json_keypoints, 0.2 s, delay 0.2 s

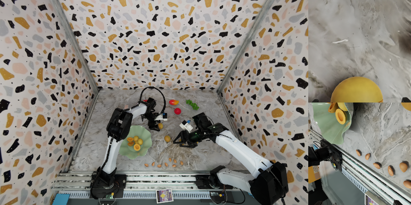R 163 -94 166, -7 75 -65, 3 -65 -76, 65. L 357 10 29, -17 -56 -81, -99 9 14, 77. Camera -137 54 876, 65 -1 -76, 0 -100 1
{"right": {"points": [171.4, -184.3, 244.1, 161.8, -66.2, 197.7, 164.5, -121.4, 133.7]}, "left": {"points": [376.6, 76.9, 126.3, 308.8, 14.4, 35.5, 404.6, 5.5, 22.0]}}

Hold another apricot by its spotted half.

{"right": {"points": [171.7, -184.5, 243.9, 162.0, -66.4, 197.5, 164.7, -121.6, 133.5]}, "left": {"points": [376.8, 76.9, 121.2, 310.2, 14.0, 29.5, 407.0, 6.7, 16.5]}}
